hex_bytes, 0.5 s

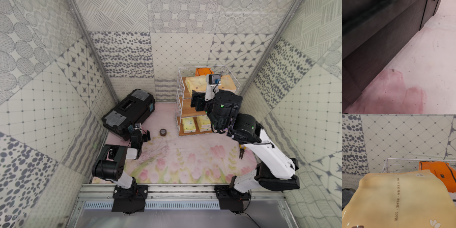R 137 351 416, -17 9 98, 99 0 17, 80. L -215 830 496, -7 47 88, 100 -3 9, 93. Camera 892, 1 77 63, 100 -1 0

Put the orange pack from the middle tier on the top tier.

7CB87AA8E7AE7DC7F092A800800800800800800000
